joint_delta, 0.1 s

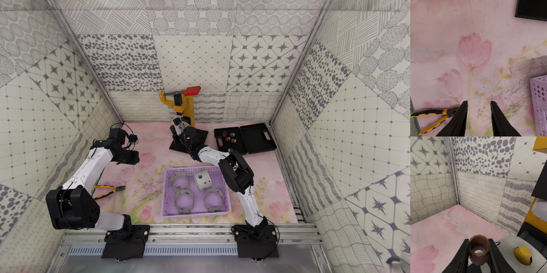R joints 41 125 90 30 -1 -3, 493 117 221, 75 65 -9, 66 -75 3, 27. L joints 3 83 70 -58 3 11, 318 316 154, 32 -6 -95, -14 -99 1, 32. Camera -118 -60 895, 63 -1 -78, 0 -100 1

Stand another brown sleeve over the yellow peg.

R503494513523502510473 L500500500500500500499
